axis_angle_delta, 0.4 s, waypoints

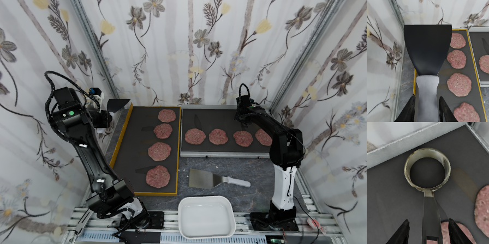R 543 -264 121, 55 -29 -78, -48 -88 -1, 49. L 312 440 375, 70 -2 -71, -2 -100 1, 31. Camera -133 106 867, 65 1 -76, 1 -100 -1

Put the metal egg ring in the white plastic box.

right position: 0.2 -0.2 -1.4; rotation: 0.03 0.62 0.79 1.3; gripper: 0.0
left position: 0.0 0.0 0.0; rotation: 0.58 -0.81 -0.03 0.1; gripper: 0.0
